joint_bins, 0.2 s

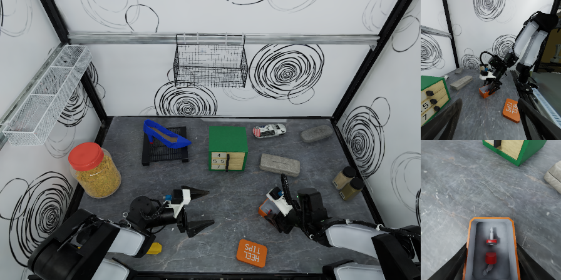R joints 14 75 13 12 -22 -22, 245 -178 22, 49 50 -71, 71 -70 0, 62. L joints -26 82 7 82 54 -5, 186 61 194, 16 -98 8, -99 -16 0, 90. Camera -117 58 861, 64 -1 -76, 0 -100 1

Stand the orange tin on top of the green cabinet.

131 102 143 72 140 141 139 128 128 128 128 128 128 248
